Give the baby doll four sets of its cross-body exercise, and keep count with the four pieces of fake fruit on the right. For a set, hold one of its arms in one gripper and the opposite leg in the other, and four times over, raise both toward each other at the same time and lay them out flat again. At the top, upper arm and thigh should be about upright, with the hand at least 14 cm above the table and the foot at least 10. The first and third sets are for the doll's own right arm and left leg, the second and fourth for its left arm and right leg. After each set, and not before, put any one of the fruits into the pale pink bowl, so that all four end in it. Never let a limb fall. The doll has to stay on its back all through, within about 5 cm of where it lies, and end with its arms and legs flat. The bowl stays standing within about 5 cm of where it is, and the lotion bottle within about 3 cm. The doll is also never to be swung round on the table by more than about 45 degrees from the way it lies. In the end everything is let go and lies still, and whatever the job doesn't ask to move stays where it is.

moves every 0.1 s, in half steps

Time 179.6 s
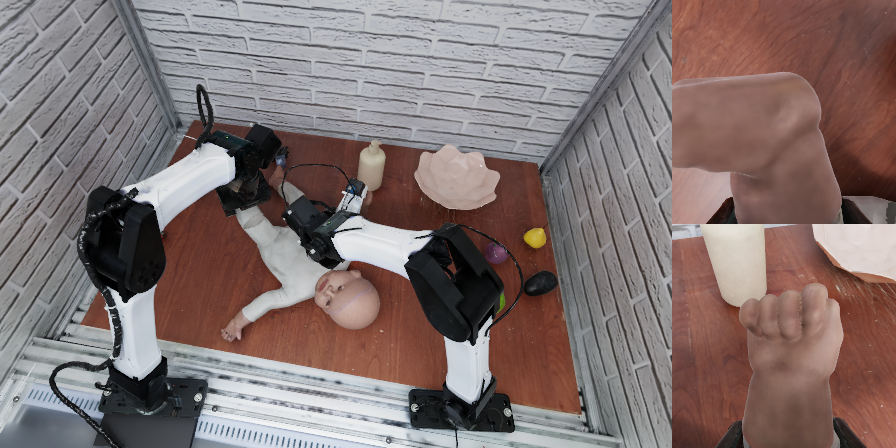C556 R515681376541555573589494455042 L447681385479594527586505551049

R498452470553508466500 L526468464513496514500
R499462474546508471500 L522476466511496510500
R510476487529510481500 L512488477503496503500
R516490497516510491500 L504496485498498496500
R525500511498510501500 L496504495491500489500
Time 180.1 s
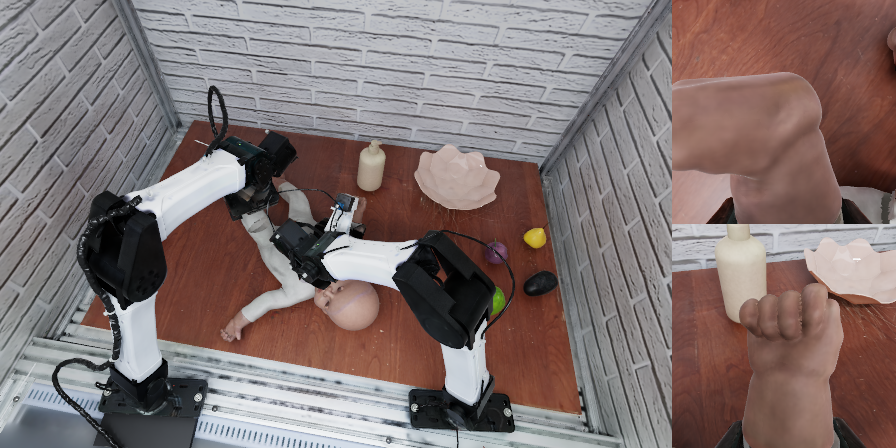C556 R512679371545538581589493454041 L450678381472590533585508552049

R529508520483508510500 L488510503486500484500
R529516531469506518500 L482518513482500480500
R533526535460504524500 L477524521481502478500
R530538533455500527500 L475534528479504479500
R526546528451498528500 L476542530480506480500
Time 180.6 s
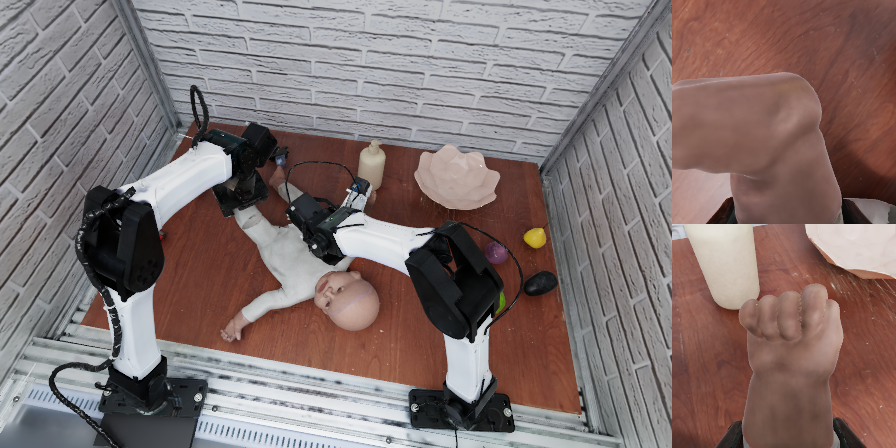C556 R517682378541559570588496452041 L445682385482596523584503554049

R522554525450496529500 L480548529482508480500
R521562523450498529500 L482552528482508480500
R521572523450498529500 L486556524484508479500
R520578520448498530500 L489560520484508479500
R510564509461498522500 L497542512489508485500
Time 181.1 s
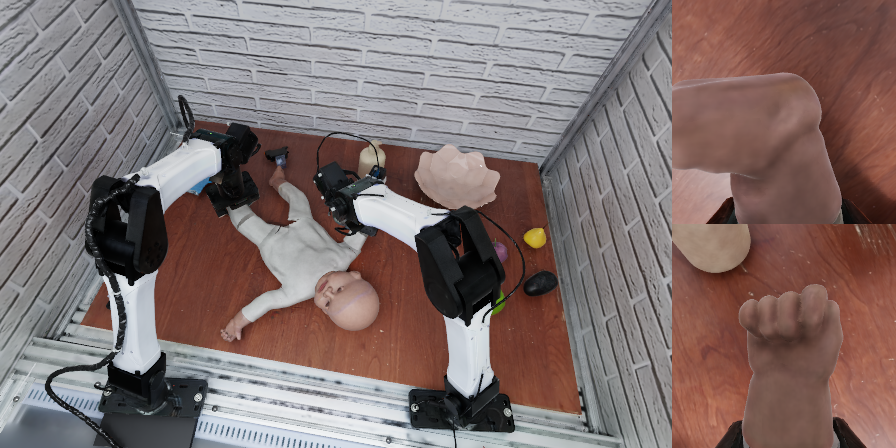C556 R522690384528583549588499452041 L440693389493599513584499554049

R504564498461496522500 L501542506489508485500
R499560494461496522500 L502538505489506485500
R499562492461496522500 L503540503489506485500
R497564488463496521500 L506540499489506485500
R495560485465496520500 L508534499490506487500
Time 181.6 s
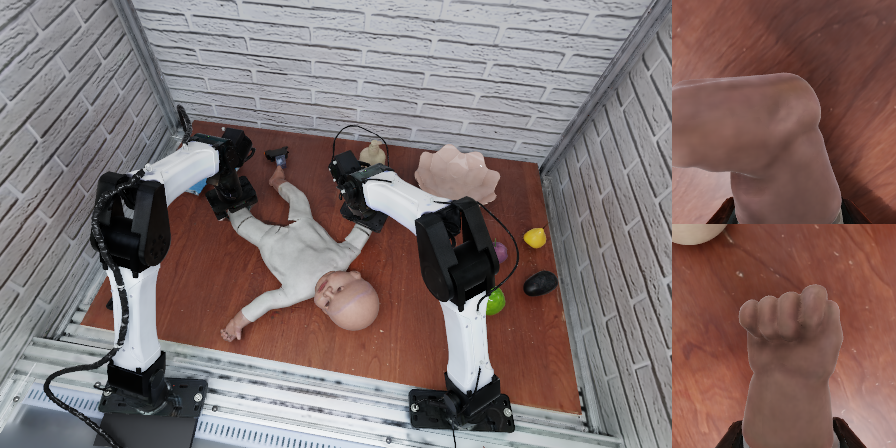C556 R523696386518592535587501451041 L439699390499600508584496554049

R493556484467496519500 L507530497490506487500
R492554482469496518500 L507530497491506489500
R491548480472496515500 L506524495491506491500
R490546483472496515500 L506522495491506491500
R491546484472496515500 L506522493491504489500
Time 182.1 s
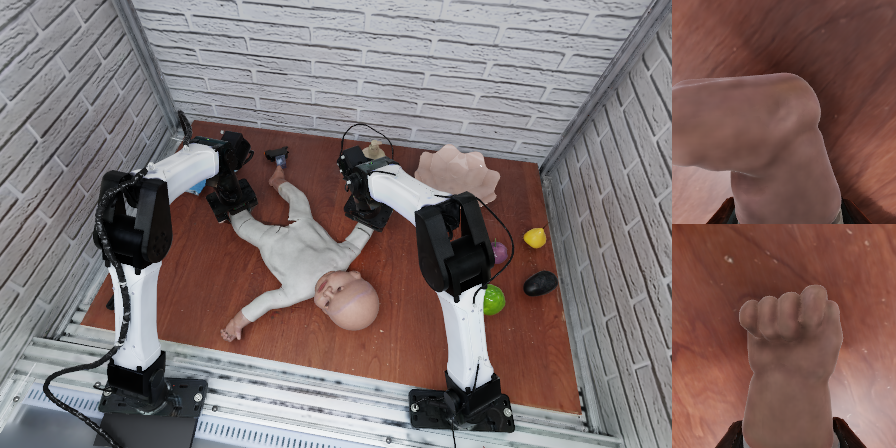C556 R524700387511596524587502451041 L439703390503600505584495554049

R492546486472496517500 L504524494491504489500
R491542484479496512500 L504520494491504491500
R491536484484496507500 L504514494493506494500
R491532484487496506500 L505510496496506495500
R491532484487496506500 L505508496496506495500
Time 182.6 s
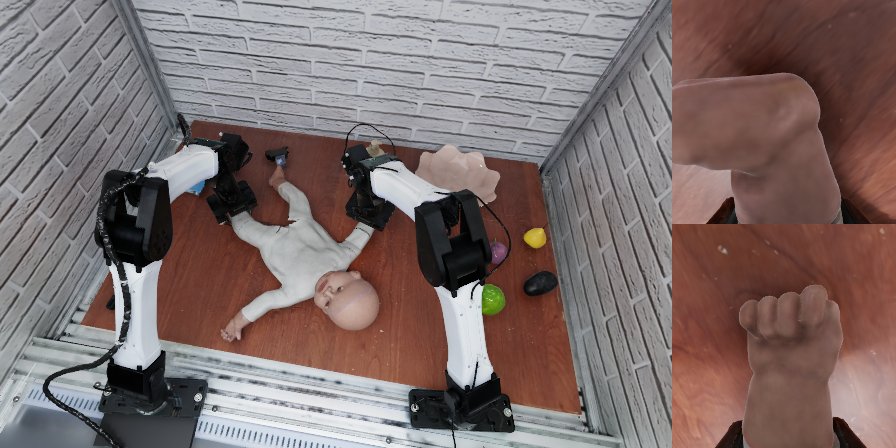C556 R524701387507598519587503451041 L439704390505600503584494554049

R491530484487496506500 L505508496496506495500
R491530484487496506500 L504508494496506495500
R493528485489498505500 L504508494496504495500
R492522488493498503500 L502504495497504497500
R497512488495498502500 L502502495
